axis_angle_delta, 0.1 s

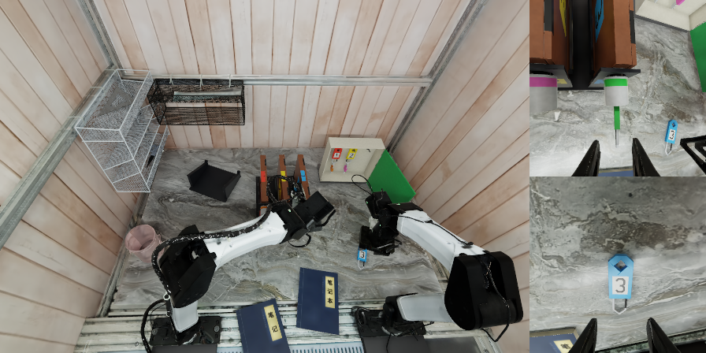R 211 -287 68, 0 0 -100, -34 -94 0, 45. L 280 -70 164, 52 -31 -80, -3 -94 35, 28. Camera -106 90 878, 62 -3 -78, -4 -100 1

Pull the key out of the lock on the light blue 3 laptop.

right gripper: 4.6
left position: 0.5 -0.3 -0.7; rotation: 0.90 0.43 0.00 1.1; gripper: 2.8
